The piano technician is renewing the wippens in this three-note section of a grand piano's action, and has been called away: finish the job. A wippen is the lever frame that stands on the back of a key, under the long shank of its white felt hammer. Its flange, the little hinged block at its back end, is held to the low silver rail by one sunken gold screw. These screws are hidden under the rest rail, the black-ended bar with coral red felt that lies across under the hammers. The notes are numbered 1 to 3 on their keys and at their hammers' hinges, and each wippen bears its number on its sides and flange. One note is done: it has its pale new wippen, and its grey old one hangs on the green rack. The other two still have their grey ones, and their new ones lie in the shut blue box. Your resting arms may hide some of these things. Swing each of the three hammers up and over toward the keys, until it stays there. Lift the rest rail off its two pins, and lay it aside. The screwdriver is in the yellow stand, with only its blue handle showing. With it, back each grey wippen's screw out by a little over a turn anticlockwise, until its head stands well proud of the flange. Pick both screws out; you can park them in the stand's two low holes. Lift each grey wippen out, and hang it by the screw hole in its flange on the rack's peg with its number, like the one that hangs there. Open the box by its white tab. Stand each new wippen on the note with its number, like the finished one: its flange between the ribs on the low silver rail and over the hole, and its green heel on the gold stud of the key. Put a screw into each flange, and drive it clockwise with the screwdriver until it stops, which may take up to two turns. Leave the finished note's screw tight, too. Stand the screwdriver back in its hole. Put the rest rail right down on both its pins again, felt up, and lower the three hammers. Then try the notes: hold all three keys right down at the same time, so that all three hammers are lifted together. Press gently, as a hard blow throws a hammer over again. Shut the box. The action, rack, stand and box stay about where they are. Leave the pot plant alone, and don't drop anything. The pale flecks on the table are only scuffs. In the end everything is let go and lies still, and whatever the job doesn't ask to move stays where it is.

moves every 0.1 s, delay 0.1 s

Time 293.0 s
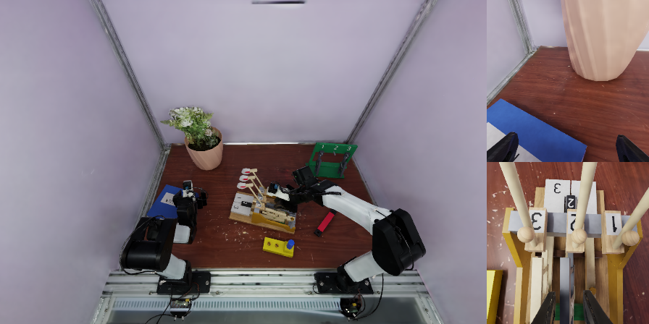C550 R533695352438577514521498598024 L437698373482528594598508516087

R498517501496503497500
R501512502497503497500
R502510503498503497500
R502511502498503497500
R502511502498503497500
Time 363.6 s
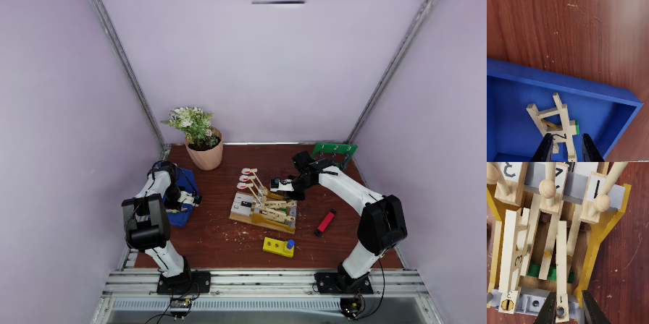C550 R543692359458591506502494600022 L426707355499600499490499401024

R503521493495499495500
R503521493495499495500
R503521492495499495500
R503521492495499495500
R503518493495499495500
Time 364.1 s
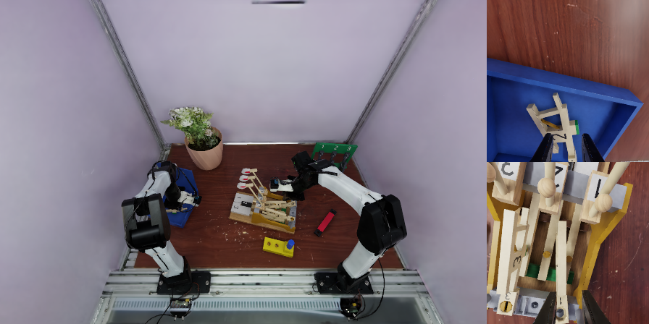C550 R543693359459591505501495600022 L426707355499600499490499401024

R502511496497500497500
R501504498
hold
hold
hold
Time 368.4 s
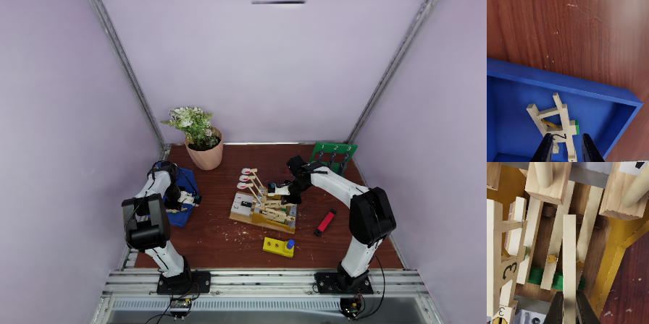C550 R543700358462592497501503600010 L426707355499600499490499401024

R511469493502510510491
R507479493500508507491
R504488493499506505491
R501494494498505504491
R500496495498504503491
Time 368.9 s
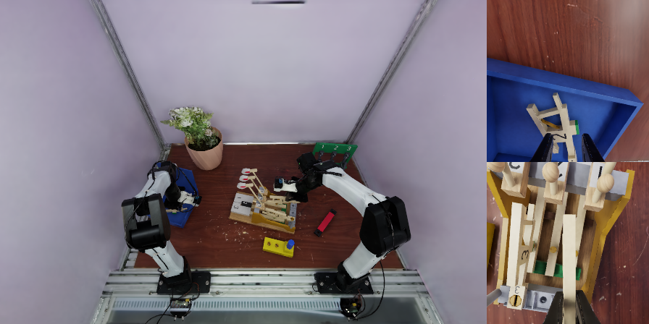C550 R546692357455589503506500600010 L426707355499600499490499401024

R501495496499504503491
R501494496499505502491
R501495497500504502491
R500495499501503501491
R500497500
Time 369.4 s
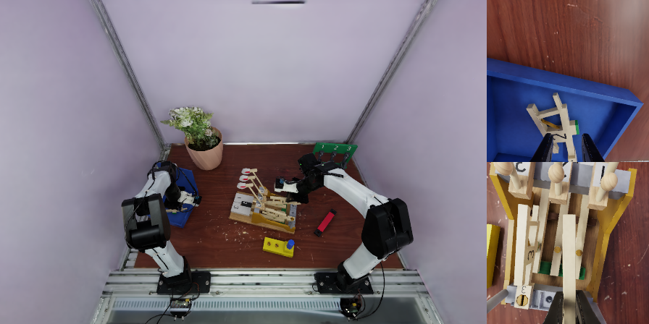C550 R546692356453588503509502600010 L426707355499600499490499401024

hold
hold
hold
R498500506504501503492
R496499511507503505492
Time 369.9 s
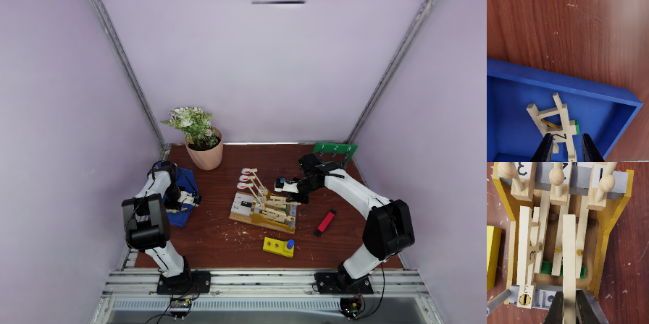C550 R546691355453588503510502599010 L426707355499600499490499401024

R496499512508505506492
R496497512508505507492
R496496512508506507492
R496496511508506507492
R496496511508506507492
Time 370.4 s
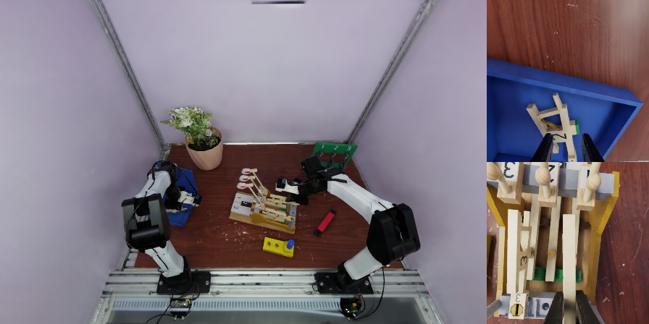C550 R546693357448585511516497599010 L426707355499600499490499401024

R496496511508506507492
R497497511507507506492
R497498509506507506492
R496501507503504504492
R494503505500502502492
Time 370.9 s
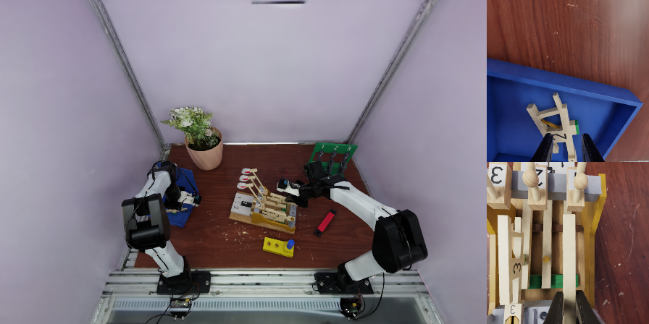C550 R546694358445581519524493597010 L426707355499600499490499401024

R493504506
R493507505499499500492
R494509506
R494510506498498499492
R494509506
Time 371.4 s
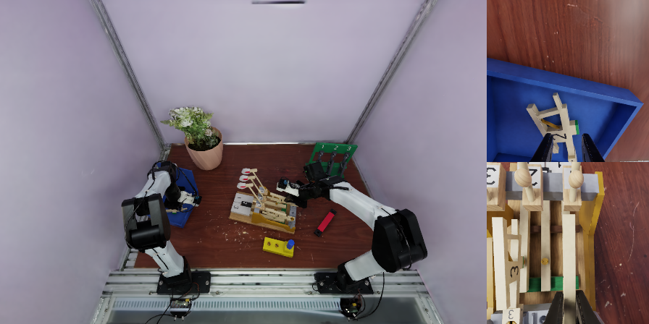C550 R546695358444581520526495596010 L426707355499600499490499401024

R494507506
R494503506
R494501506
R494501506
R494501506
R494501506
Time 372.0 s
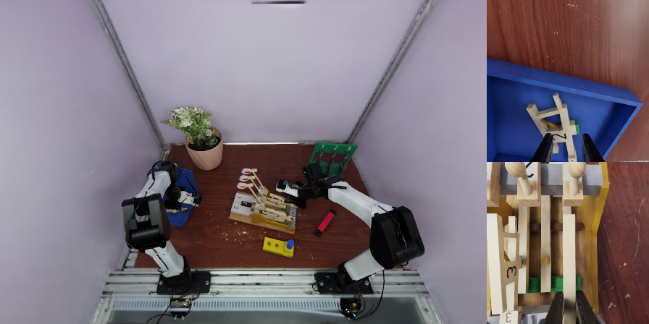C550 R546697358445581518526497596010 L426707355499600499490499401024

R495500505
R496498504
R498497503
R499498502
hold
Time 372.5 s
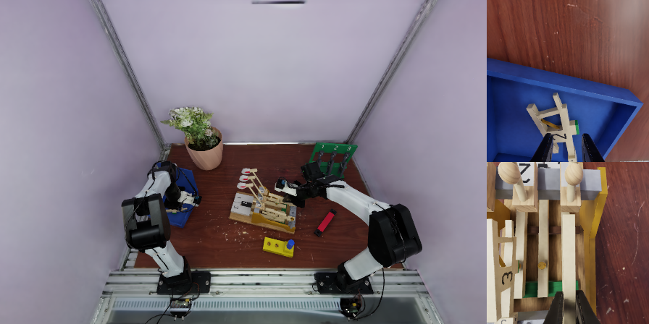C550 R544697359444581518525496597010 L426707355499600499490499401024

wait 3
R500502500499500500492
R500503500498500499492
R500505500
R500505499
R500505498498500499492
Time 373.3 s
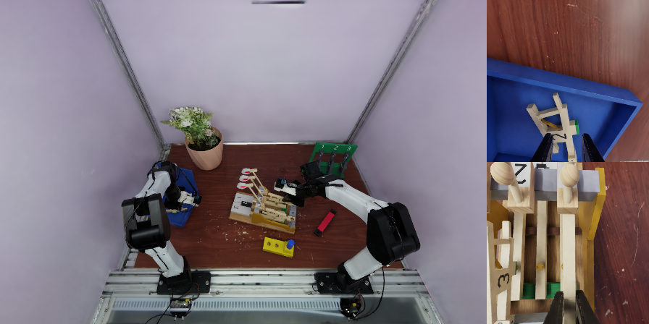C550 R544698360444581517525496597010 L426707355499600499490499401024

R500505498
R501506498497501499492
R501505499
R501504499
R501502499
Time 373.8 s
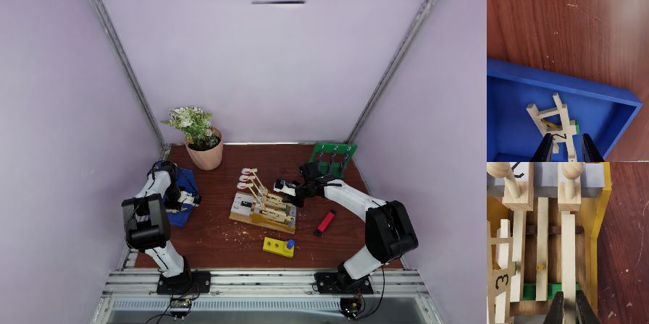C550 R544699360445582516525498597010 L426707355499600499490499401024

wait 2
R501502499
R501502499
R501503499
R501504499498500499492
R501504499
R501503499
R502503499
R502503498
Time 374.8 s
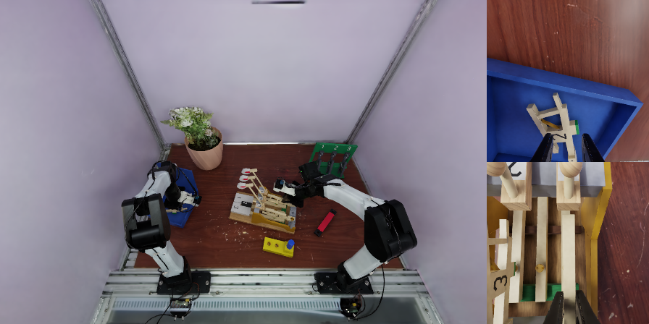C550 R544700360445582515525498597010 L426707355499600499490499401024

R502503498
R502503498
R502503499
R502503499
R502503499
R502503498
R501503498
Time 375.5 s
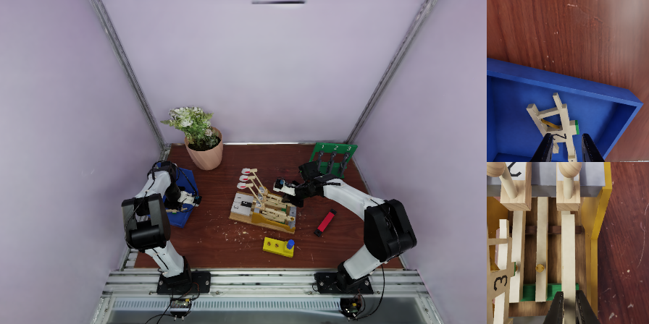C550 R544700360445582515525499597009 L426707355499600499490499401024

R501502498
R501502499
R502502499
R503502499500501500492
R503501498
R503501498
R503501497
R502501497
R502501497
R502501497
R502501497
R502502497
R502501497
R502501498
R502501498
R502501499
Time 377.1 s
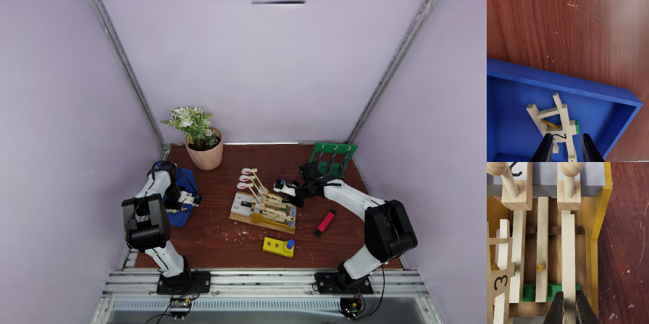C550 R544700360444582515524498597009 L426707355499600499490499401024

R502501499
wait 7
R502500499
R502500499
R502500499
R502500499499501499492
hold
hold
hold
hold
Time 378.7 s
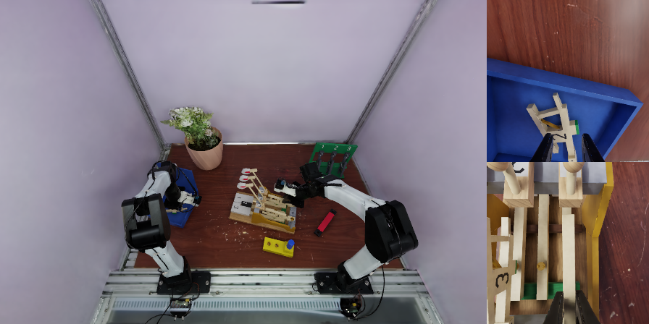C550 R544700359445582515524499597009 L426707355499600499490499401024

R500499500500501500514
R500500500500501500507
hold
R494492507504500503500
R492490510505500505500
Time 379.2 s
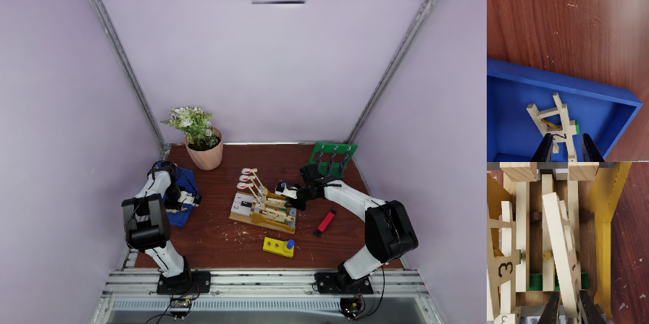C550 R547703357449585512526502597017 L426707355499600499490499401024

R492490510505500505500
R493490509505499504500
R493491507504499504500
R495492504502499503500
R496494503502499502500
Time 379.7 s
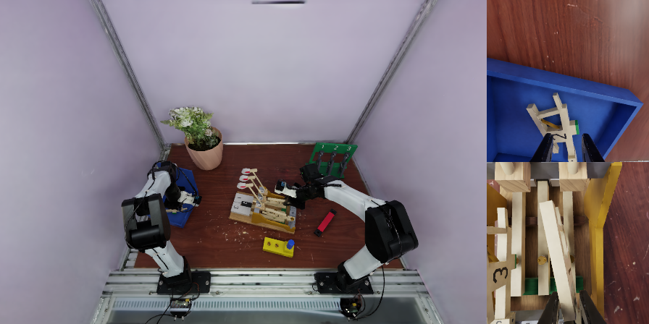C550 R546702358447584514526500597017 L426707355499600499490499401024

R497495502
R498496502
R500497501
R501498501
hold
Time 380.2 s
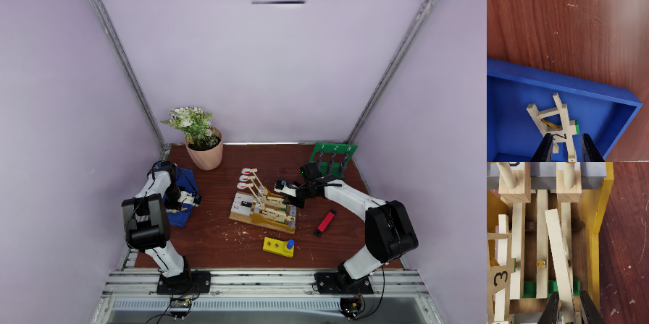C550 R545700359446583515526499597017 L426707355499600499490499401024

hold
hold
hold
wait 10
R500500500500500500494
R500500500500500500494
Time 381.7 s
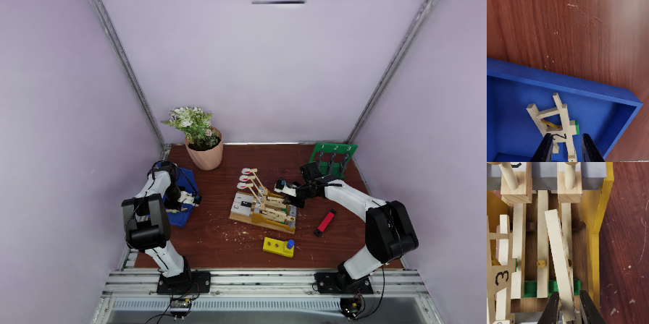C550 R545700359446583515526499597015 L426707355499600499490499401024

hold
hold
hold
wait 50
R500500500500500500495
R500500500500500500495
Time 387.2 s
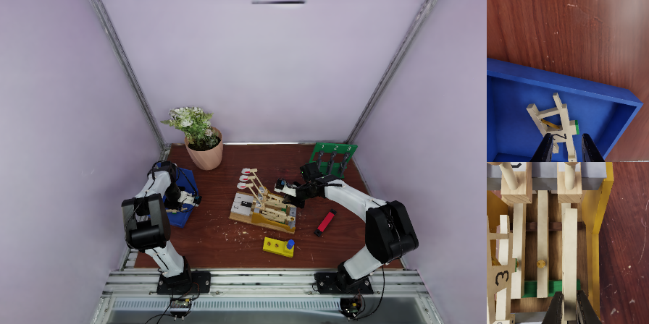C550 R545700359446583515526499597011 L426707355499600499490499401024

hold
hold
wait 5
R499499501501500501491
R499497502503500503491
R499496503504500504491
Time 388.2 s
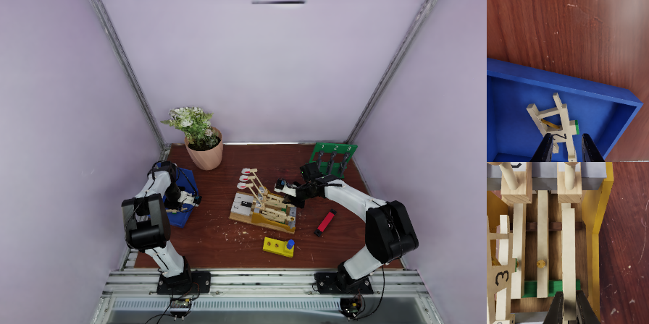C550 R545700359446583515526499597010 L426707355499600499490499401024

R499496503506500505491
R500499500505500505491
R501503497504500505491
R500505497502499503491
R500506497
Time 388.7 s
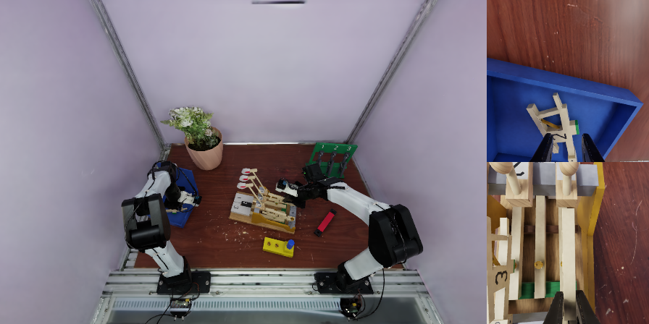C550 R545699360443580520526495596010 L426707355499600499490499401024

R499504499
R499504498
R500504498
R500504498
R500505498
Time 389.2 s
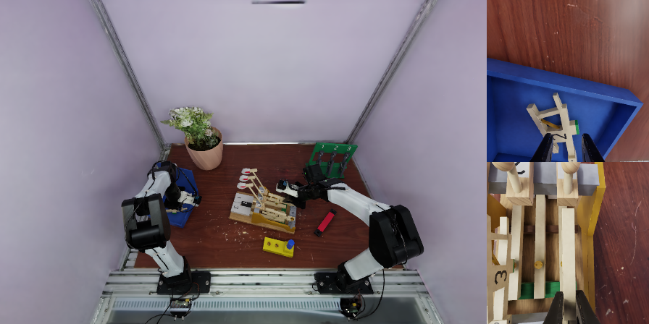C550 R545699360443579520526494596010 L426707355499600499490499401024

R499504498
R499502499
hold
hold
hold
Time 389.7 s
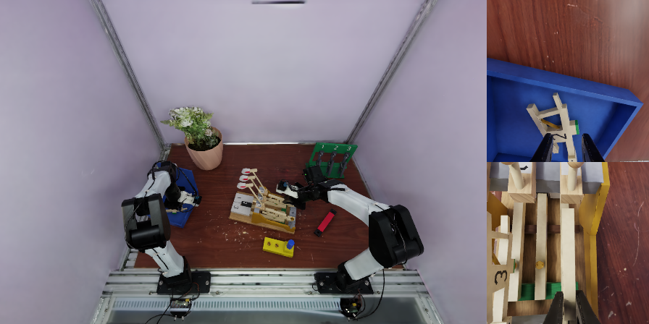C550 R545700359441578520525494597010 L426706355499600499490499401024

R500500499499501500504
R501501499499501500490
hold
R502501499499501499504
R502501500
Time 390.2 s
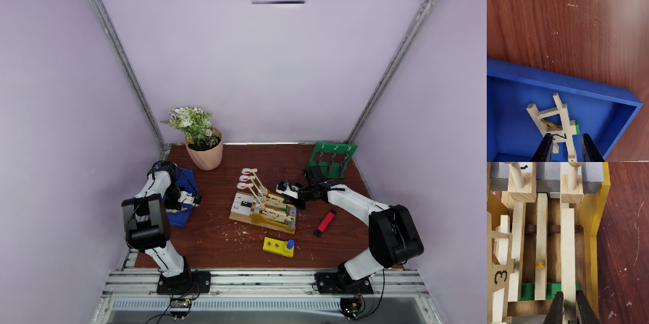C550 R545700359441578520525494597010 L426706355499600499490499401024

R501502500499501499490
R501502500
R501502500
R502502500
R502502500
R501502500
R501502500
R501502500
R501502500
R501502500499501499504
R501502500
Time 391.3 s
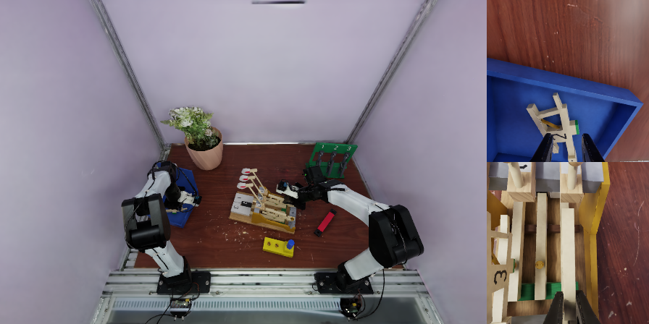C550 R545700359442579520526494596010 L426706355499600499490499401024

R501501499499500500490
hold
hold
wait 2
R500501500499500500506
hold
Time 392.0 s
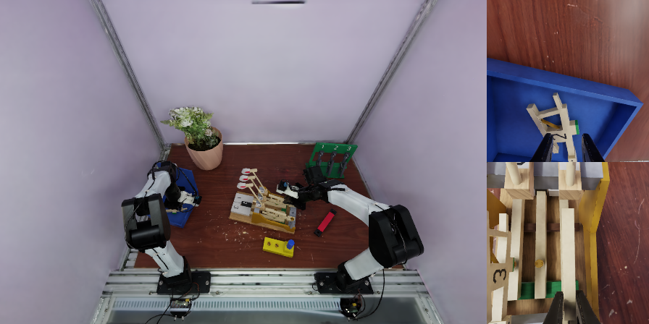C550 R546700359442579520526495596010 L426706355499600499490499401024

hold
hold
hold
R499500500500500500508
hold
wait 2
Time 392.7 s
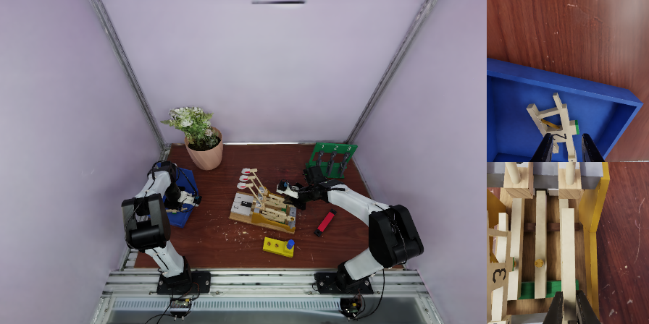C550 R546700359442579520527495596010 L426706355499600499490499401024

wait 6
R500500501500500500509
hold
hold
hold
hold
R500500500500500500514
hold
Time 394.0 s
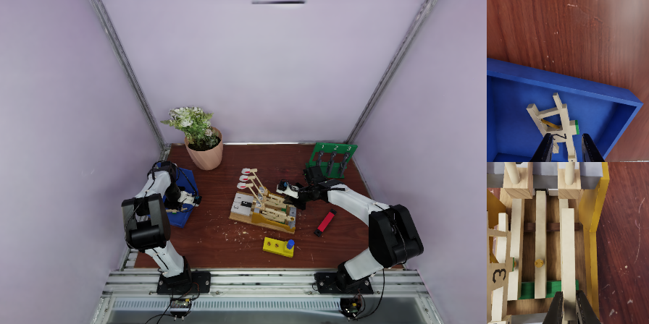C550 R546701359442579520527495596013 L426706355499600499490499401024

R500500500500500500495
R500499500500500500487
R500499500500500500492
hold
hold
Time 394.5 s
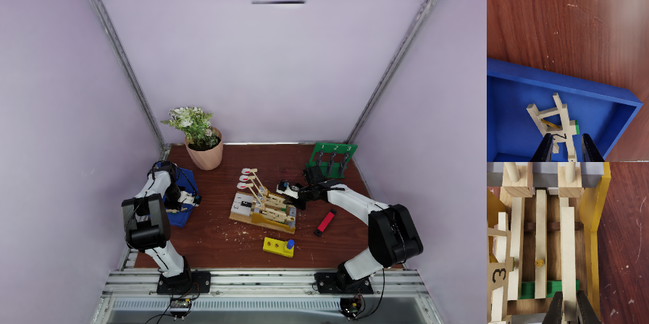C550 R546701359442579520527496596011 L426706355499600499490499401024

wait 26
R500500500501500500504
hold
hold
hold
hold
hold
hold
hold
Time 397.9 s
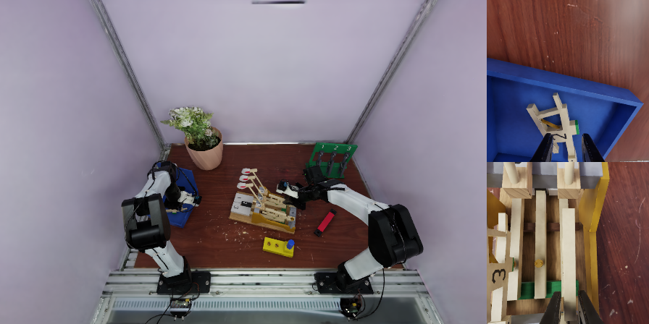C550 R546701359442579520527495596014 L426706355499600499490499401024

hold
hold
hold
hold
hold
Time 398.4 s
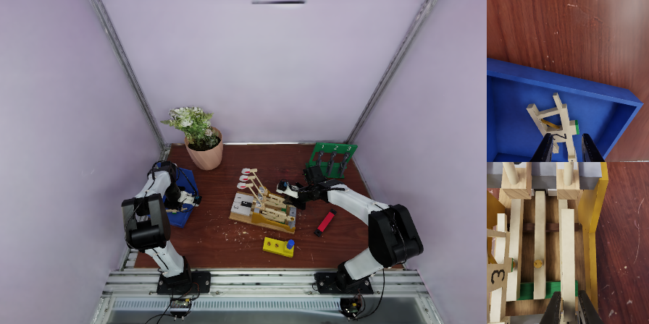C550 R546701359442579520527495596014 L426706355499600499490499401024

hold
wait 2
R501500500499500500507
R500500500499500500507
hold
hold
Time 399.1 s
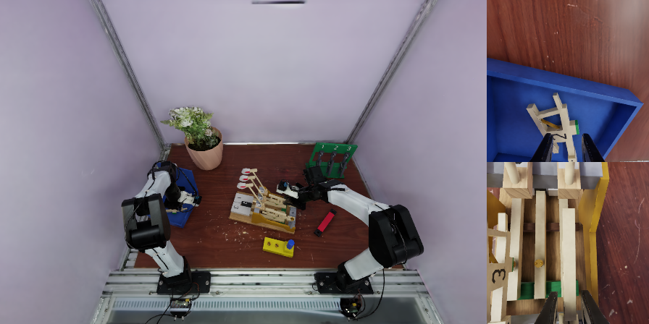C550 R546701359442579520527495596020 L426706355499600499490499401024

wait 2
R500495500501500501500
R500489501503500501500
R500484501505499502500
R499480501506499502500
R499479501507499502500
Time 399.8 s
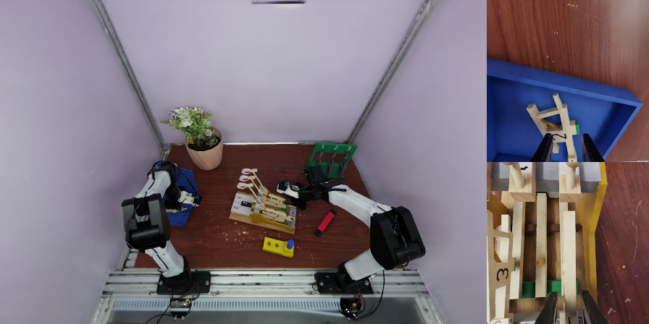C550 R546698359442578522527493596020 L426706355499600499490499401024

R499480501507499502500
R499485501505499502500
R499491501503499501500
R499496501
R499497501
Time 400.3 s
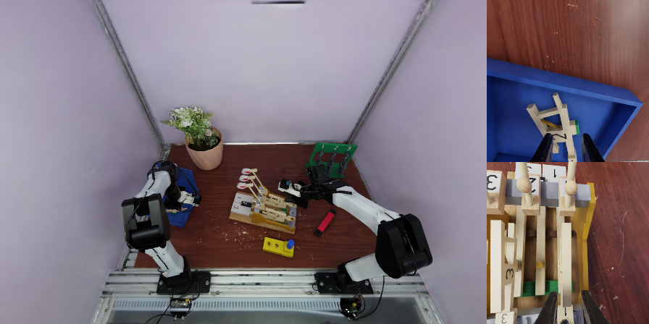C550 R546693359440576526527489596020 L426706355499600499490499401024

R499497501
R499497501
R499497501
R499497501
R499497501
R499497501
R499497501
R499497501
R499498500
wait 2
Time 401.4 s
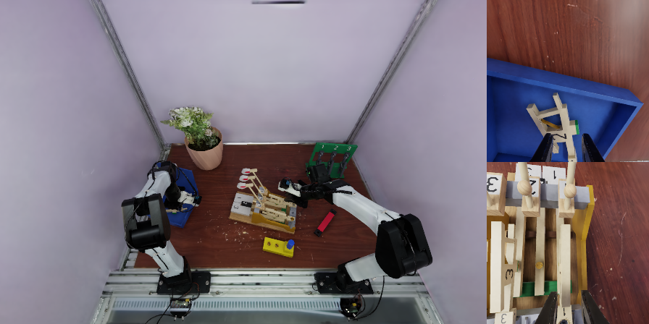C550 R546693359440576526526488596020 L426706355499600499490499401024

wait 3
R504497475489502493500
R509494450479504487500
R509487439475507481500
R508486435475509478500
R502497437476513473500
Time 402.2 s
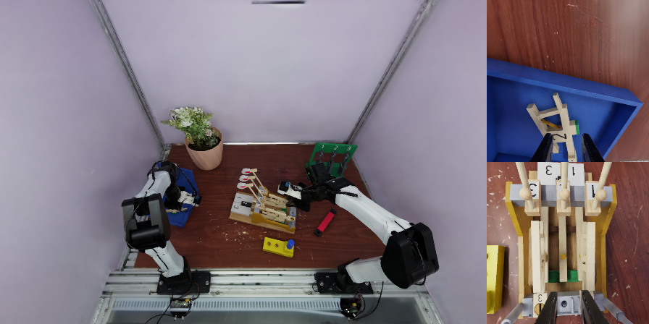C550 R545686349446583517526497597020 L426706355499600499490499401024

R499508438477516468500
R488524444481518467505
R481536454486519467505
R479550466491520470500
R478554475496519473500
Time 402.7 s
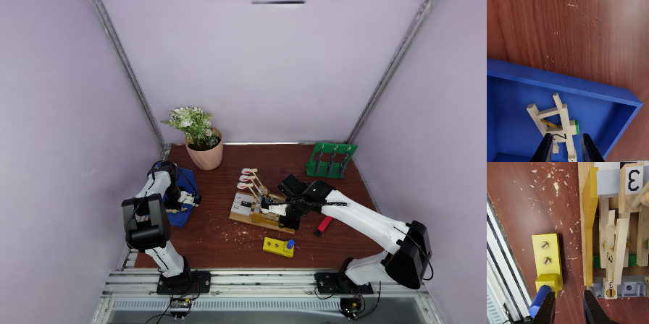C550 R534688325474597500532508594024 L426706355499600499490499401024

R480553480499517477500
R479553482501515480500
R487537491502512486500
R494521500503509492500
R500508507504507496500
